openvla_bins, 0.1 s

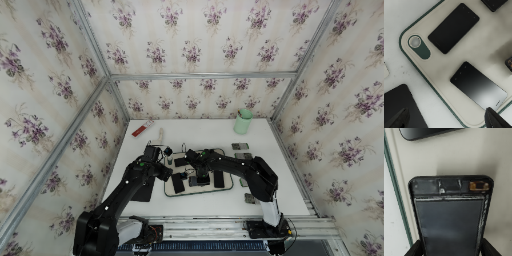R 52 290 876, -2 64 77, -13 -76 63, 57. L -145 222 837, 27 26 93, 84 41 -36, 78. Camera 899, -1 -67 -75

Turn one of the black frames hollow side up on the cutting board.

128 128 129 128 128 127 146 128 128 128 128 128 128 219
